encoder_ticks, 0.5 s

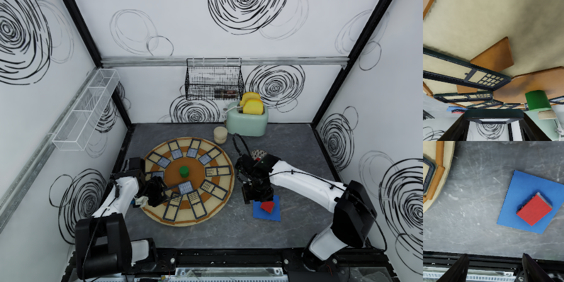R joints 45 93 72 -70 -1 37, 199 -107 120, -2 -1 -100, 12 -99 1, 63. L joints 7 75 44 -49 28 -105, 240 263 94, 22 -44 -87, 92 38 5, 54. Camera -123 66 885, 64 0 -77, 0 -100 0
2562,3107,2863,1250,2035,2475,63,2128,2902,2546,1485,2363,856,54

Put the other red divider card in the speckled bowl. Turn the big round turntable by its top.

2505,3076,2783,1312,2036,2200,63,2364,2932,2541,1478,2370,932,42
